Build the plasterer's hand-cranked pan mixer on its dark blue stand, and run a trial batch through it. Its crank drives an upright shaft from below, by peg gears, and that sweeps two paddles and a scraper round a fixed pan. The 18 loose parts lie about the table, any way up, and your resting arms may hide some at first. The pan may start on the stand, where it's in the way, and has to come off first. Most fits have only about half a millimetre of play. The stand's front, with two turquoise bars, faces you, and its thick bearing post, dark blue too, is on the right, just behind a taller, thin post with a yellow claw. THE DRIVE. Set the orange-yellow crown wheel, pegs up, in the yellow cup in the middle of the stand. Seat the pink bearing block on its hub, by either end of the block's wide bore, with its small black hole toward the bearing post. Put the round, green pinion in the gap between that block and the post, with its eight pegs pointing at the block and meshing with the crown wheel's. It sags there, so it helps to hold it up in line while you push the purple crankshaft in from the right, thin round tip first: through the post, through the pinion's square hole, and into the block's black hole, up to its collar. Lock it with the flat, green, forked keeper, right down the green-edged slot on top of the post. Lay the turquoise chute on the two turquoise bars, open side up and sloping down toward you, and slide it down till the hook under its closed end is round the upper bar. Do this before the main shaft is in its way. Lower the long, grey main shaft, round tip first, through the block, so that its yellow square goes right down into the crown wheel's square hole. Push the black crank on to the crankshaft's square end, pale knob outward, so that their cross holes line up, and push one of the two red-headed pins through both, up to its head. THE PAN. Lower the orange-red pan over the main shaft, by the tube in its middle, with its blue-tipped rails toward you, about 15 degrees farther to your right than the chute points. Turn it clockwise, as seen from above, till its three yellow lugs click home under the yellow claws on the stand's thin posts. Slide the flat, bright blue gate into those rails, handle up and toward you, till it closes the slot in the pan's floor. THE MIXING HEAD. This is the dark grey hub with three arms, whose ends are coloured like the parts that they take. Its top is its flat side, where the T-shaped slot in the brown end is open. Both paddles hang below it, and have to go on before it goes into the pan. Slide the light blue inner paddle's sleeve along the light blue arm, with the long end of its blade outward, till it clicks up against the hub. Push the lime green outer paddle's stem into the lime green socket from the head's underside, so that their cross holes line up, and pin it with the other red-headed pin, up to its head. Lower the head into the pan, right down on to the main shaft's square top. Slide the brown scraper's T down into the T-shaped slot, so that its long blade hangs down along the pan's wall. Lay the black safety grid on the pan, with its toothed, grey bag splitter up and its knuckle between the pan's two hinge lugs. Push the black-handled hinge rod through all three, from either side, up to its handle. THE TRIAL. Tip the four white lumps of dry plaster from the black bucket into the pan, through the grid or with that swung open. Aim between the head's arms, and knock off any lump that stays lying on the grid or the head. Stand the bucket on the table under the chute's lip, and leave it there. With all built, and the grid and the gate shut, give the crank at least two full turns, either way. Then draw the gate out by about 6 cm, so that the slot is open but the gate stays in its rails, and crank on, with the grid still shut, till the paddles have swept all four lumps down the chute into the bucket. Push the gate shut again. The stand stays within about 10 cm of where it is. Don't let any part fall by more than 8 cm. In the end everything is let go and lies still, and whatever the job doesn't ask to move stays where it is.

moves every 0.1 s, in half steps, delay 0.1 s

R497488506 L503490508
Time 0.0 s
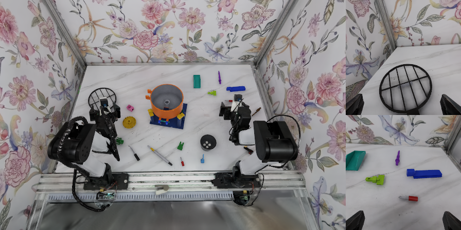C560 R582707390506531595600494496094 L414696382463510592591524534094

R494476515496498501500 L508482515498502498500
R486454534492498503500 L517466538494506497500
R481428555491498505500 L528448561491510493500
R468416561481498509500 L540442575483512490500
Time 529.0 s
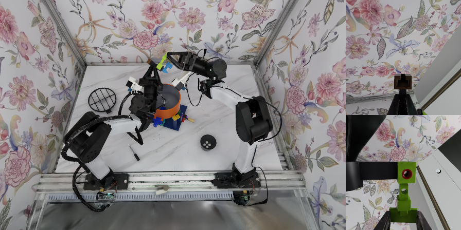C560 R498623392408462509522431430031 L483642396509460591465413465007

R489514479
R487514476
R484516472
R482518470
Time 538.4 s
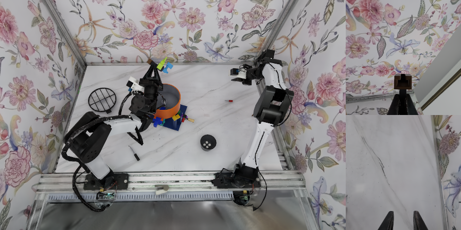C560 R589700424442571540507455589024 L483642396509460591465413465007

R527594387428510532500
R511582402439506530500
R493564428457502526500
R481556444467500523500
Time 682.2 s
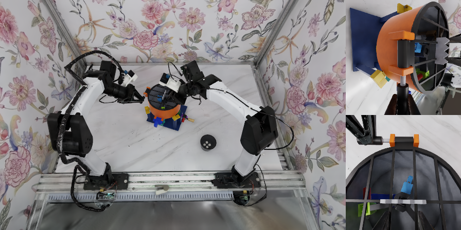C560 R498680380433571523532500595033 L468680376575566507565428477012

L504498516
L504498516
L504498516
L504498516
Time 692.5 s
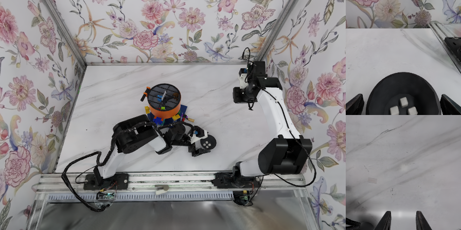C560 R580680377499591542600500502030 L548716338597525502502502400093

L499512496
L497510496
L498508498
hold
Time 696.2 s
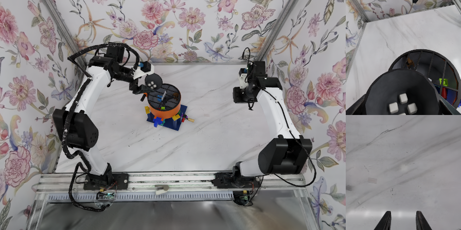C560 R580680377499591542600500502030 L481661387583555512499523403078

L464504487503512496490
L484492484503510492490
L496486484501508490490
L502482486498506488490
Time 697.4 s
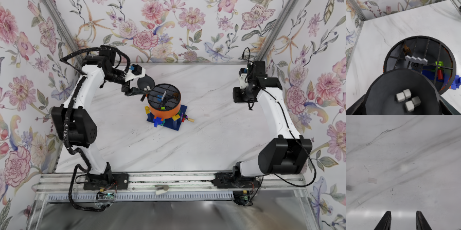C560 R580680377499591542600500502030 L474663386584554509495524403078

L500496498
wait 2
L496496501510498513490
L494496501520498526490
L494496499530496540490
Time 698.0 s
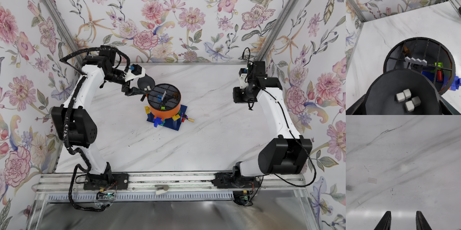C560 R580680377499591542600500502030 L474663386584554509495524403078

L494494499539496551490
L494492503546496556490
L489496511548494560490
L486504518548492560490
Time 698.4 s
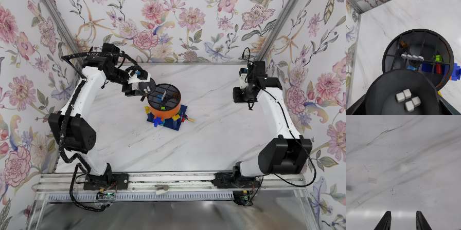C560 R580680377499591542600500502030 L476662383572567517487537408078

L486512520548490560490
L486514520550488560490
L485516522550488560490
L485512526554486559490
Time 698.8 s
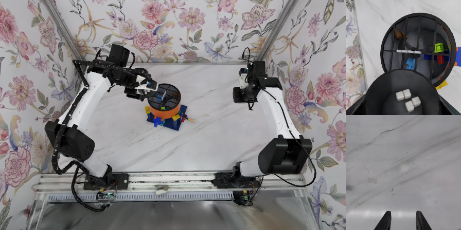C560 R580680377499591542600500502030 L477663380554579529474549417078

L486510530556486557490
L484506530553486553490
L482500535553484549490
L483490539548484540490
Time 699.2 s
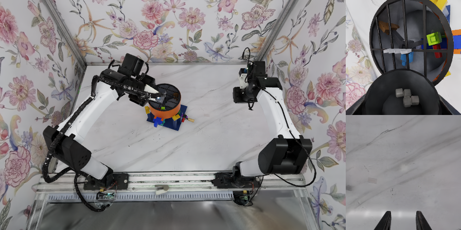C560 R580680377499591542600500502030 L479667378535583543459555428078

L483484537545484532490
L484478534540486529490
L486478530540486525490
L488476528540486525490
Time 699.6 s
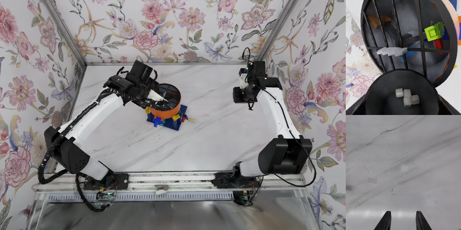C560 R580680377499591542600500502030 L479669378522581554450557435078

L487478526538486525490
L489474524537486523490
L489476524537486523490
L489476522537486523490
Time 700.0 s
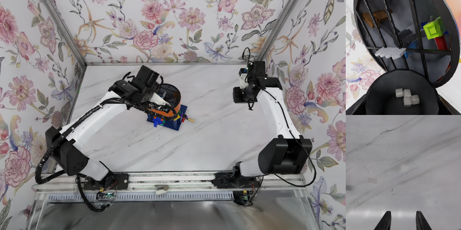C560 R580680377499591542600500502030 L480669378514578562443557441078

L489476522537486523490
L488478520535486524490
L488478520535486524490
L488478518535486524490
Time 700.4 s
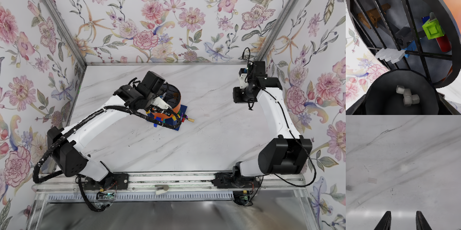C560 R580680377499591542600500502030 L481669378507572569437557447078

L488478516535486524490
L488478516535486524490
L488480514535486524490
L488478514535486524490
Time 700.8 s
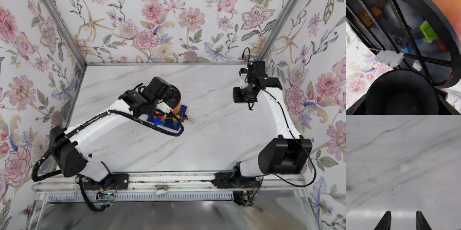C560 R580680377499591542600500502030 L482669378500566575431554453078

L487480512535486524490
L486480514530486516490
L484478514526486511490
L482478516521486505490
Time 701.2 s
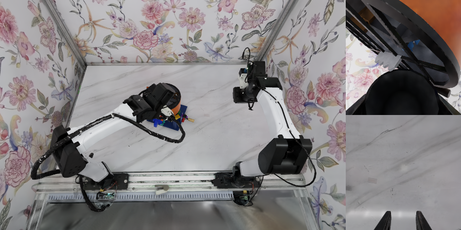C560 R580680377499591542600500502030 L483669377495559581425552458078

L482480515519486504490
L484480514519486504490
L483480512519486504490
L485480512516486502490
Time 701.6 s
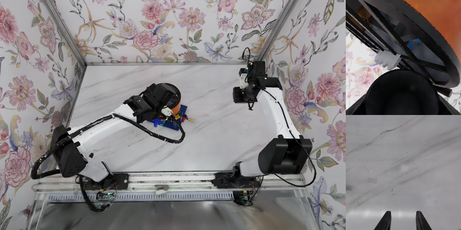C560 R580680377499591542600500502030 L483669378494557582425552459078

L487480510512488502490
L491484505510492501490
L494488503506494501490
L496494501
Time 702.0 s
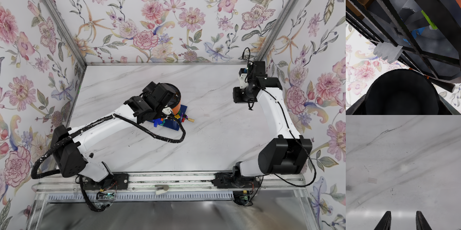C560 R580680377499591542600500502030 L481667379490552585426553458078

hold
hold
hold
hold
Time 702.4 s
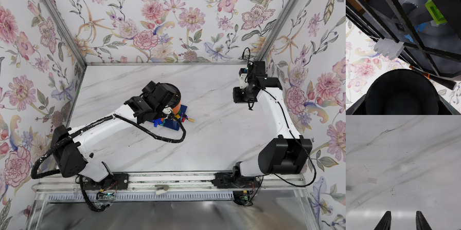C560 R580680377499591542600500502030 L481666379489551585426553458078

R492514501499490504500 L500488488499496490490
R482528504497480508500 L499476476500492482490
R459556507498462514500 L502474451501484464490
R441580510497446523500 L502470435505476447490
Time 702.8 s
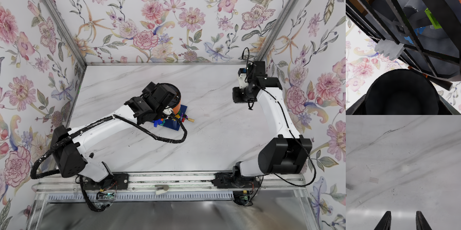C560 R579681378496591542600502506030 L481666377489552585430557456078

R420598505502430530500 L502482421509466430490
R406596504509420537500 L499500415510460422490
R395586498520416544500 L493526414509456416490
R388574495527414549500 L489544417507456414490
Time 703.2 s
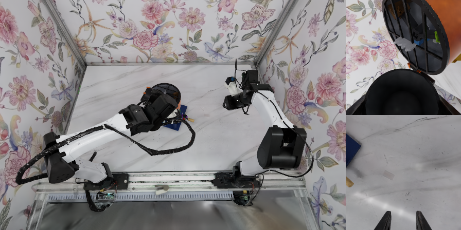C560 R568696377471590534592516535030 L484662365497550587460579454078

R387562485535416552500 L488548425508456410490
R388554474542418555500 L489548431512456406490
R393542466546426556500 L488550437513458403490
R398532461548434556500 L490552443513460399490
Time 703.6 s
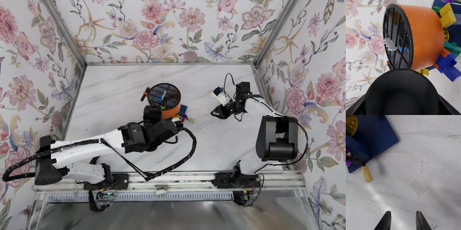C560 R555710374440576526567530568030 L484670351503547588504588453078

R404520462543446549500 L491556451512462395490
R411510465538456543500 L492558457512464393490
R430500477529470533500 L491566463510466392490
R448498485519480524500 L490570469508468392490
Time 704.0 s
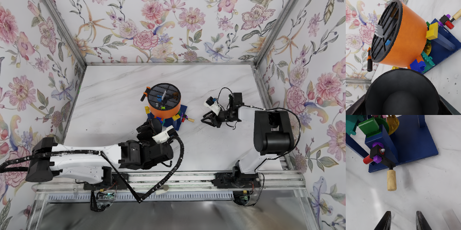C560 R542716369421558521543528586030 L483681341511540591550577460078

R466496490512488517500 L487578479506468390490
R478498487504492514500 L488586487503468389490
R487502481497494510500 L490592503499468397490
R489504477493494509500 L494596515496468406490
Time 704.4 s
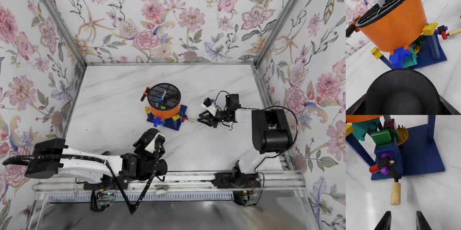C560 R538715371417551522537520591030 L480696336516533593585543470078

R491506475491496509500 L498584533494470424490
R491506475491496507500 L502572546494472440490
R491506479493496507500 L509550551496480456490
R494504487495496505500 L514540547498490470490
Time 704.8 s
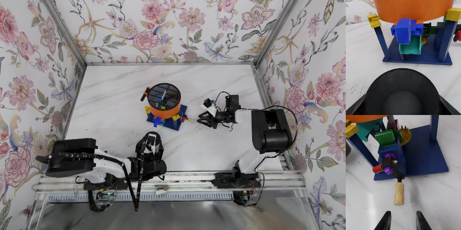C560 R537715369416550520535522591030 L477711341511530595598512485078

R497502492 L519528538498498482490
R499500496 L519520534499504492490
L520516530498506498490
L518516530499508504490
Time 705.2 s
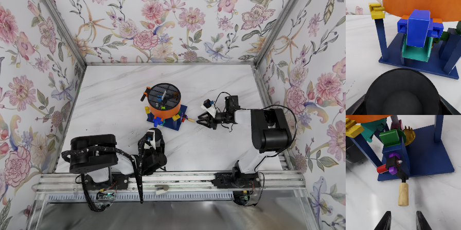C560 R537715368414548519534525591030 L479715348509529595600499491078

L515516518497508508490
L511514511497508508490
L510512503497508508490
L508514503495506509490
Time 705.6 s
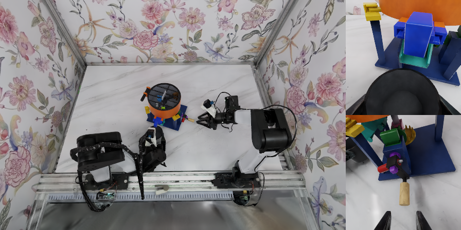C560 R537716368414549518534526591030 L480715351510528595599497490078

L504516501495506511490
L504518501495506511490
L502516502495504511490
L502510502497504506490
